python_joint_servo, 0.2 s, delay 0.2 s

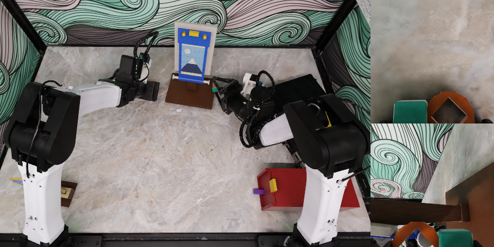R joints 14 125 49 66 -22 79, 483 -118 87, 79 59 -16, -4 -21 -98, 59. L joints -19 130 83 -2 -3 -3, 532 127 14, 64 -18 -75, -26 -97 0, 77. Camera 11 -5 708, 47 -1 -88, 0 -100 1
right.servo_j([0.252, 2.176, 0.855, 1.151, -0.392, 1.372])
right.gripper.move(0.059)
left.servo_j([-0.330, 2.270, 1.457, -0.038, -0.046, -0.044])
left.gripper.move(0.077)

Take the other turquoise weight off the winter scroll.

right.servo_j([0.208, 2.138, 0.821, 1.070, -0.412, 1.279])
right.gripper.move(0.019)
left.gripper.move(0.078)
